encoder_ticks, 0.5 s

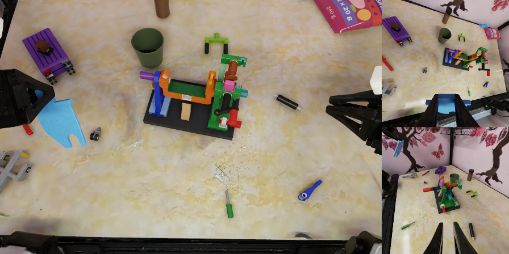R joints -22 67 52 -58 -72 -73, 250 -231 234, 44 85 -30, 89 -46 0, 18. L joints -7 60 87 -78 15 -15, 221 236 323, 57 -31 -76, -5 -94 35, 25. Camera -2 12 712, 41 1 -91, 1 -100 -1
1794,2814,2637,1385,1224,1221,18,1969,2735,3040,1156,2214,1875,25

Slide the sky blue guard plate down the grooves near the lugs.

1794,2814,2637,1381,1224,1221,18,1881,2991,3171,1355,2464,2128,0
